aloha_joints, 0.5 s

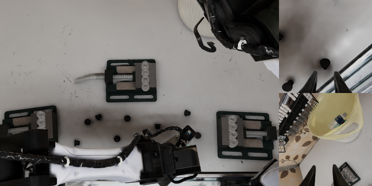R joints 41 93 117 -72 34 82, 346 -131 391, 79 -6 -61, -52 -60 -61, 28. L joints -82 105 64 -37 -8 -35, 70 -50 30, 16 -18 -97, -73 -69 0, 28. Camera -34 3 878, 33 1 -94, 0 -100 -1
[-1.436, 1.838, 1.112, -0.643, -0.138, -0.612, 0.30, 0.715, 1.623, 2.045, -1.250, 0.602, 1.426, 0.30]

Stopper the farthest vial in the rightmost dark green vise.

[-1.436, 1.838, 1.111, -0.643, -0.138, -0.609, 0.29, 0.729, 1.589, 1.997, -1.516, 0.236, 1.574, 0.29]
